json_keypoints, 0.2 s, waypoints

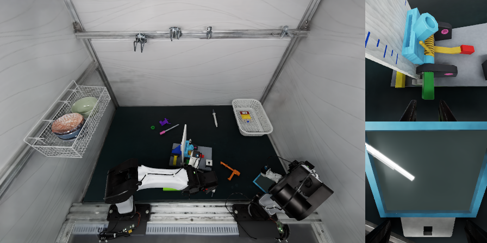R 103 -451 15, 1 1 -100, 62 -78 0, 86. L 189 13 112, 75 7 -66, -13 -96 -25, 28. Camera -134 37 862, 65 1 -76, 0 -100 -1
{"right": {"points": [102.2, -452.3, 135.1, 70.1, -409.9, 15.1, 136.3, -492.9, 15.0]}, "left": {"points": [99.6, 4.7, 191.5, 185.9, -9.8, 105.9, 192.2, 36.4, 118.0]}}

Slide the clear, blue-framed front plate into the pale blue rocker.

{"right": {"points": [101.3, -452.1, 130.4, 69.2, -409.8, 10.4, 135.2, -493.0, 10.4]}, "left": {"points": [99.6, 4.8, 191.3, 186.0, -9.6, 105.8, 192.3, 36.7, 118.0]}}
